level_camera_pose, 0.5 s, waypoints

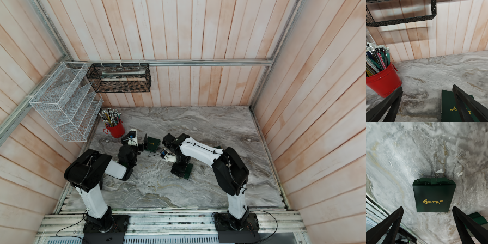R -13 842 362, 2 100 -2, 37 1 93, 93. L -276 795 542, 3 10 99, 99 10 -5, 93. Camera 913, -1 78 63, 100 1 0
R497710341502600498537501593093 L431699385503510599599510495093

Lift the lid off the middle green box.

R499714343502600499537501593093 L431699385503511599599510495093
